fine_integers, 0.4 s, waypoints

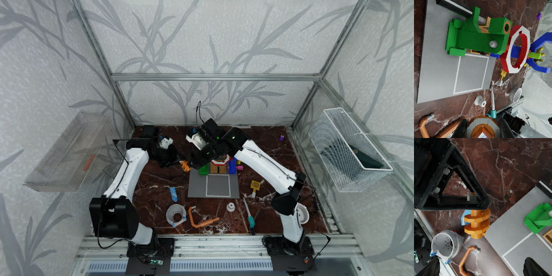R 284 102 276, 19 54 -82, 71 -65 -27, 78. L 316 175 224, 22 -67 -71, 19 -69 70, 26. Camera -111 61 894, 64 -1 -77, -1 -100 0
28406,10204,27596,-24429,-9666,-5368,7788,31631,17456,22411,23458,3343,1652,2559

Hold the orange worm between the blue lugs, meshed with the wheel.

28509,10280,27730,-24356,-9616,-5583,7838,32025,15976,25509,22467,2554,2568,0
